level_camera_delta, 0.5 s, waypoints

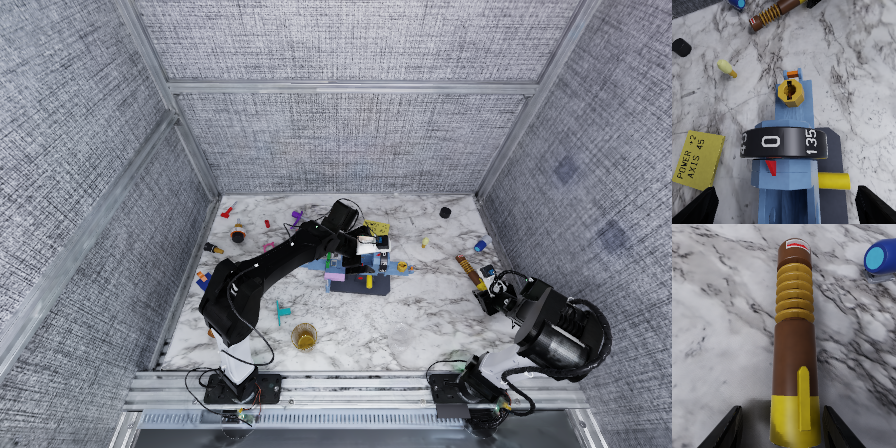R 487 856 416, -11 68 73, 91 -23 35, 50. L 104 705 452, 70 70 14, -7 27 -96, 89. Camera 878, 0 78 63, 100 0 0

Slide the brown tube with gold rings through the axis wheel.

R506499504500503497499 L500500500500500500501
